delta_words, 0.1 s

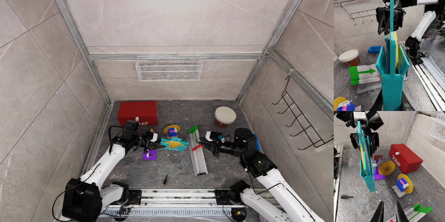R 166 606 312, -85 32 43, 38 -20 90, 18. L -22 648 315, 98 16 -9, -11 15 -98, 17. Camera 901, 0 77 64, 100 0 0

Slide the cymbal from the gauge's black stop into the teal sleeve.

R left 3 down 4 near 22 tipnear 1 ccw 5 tipleft 6 open 12 L right 6 up 21 near 1 ccw 2 tipright 5 close 17
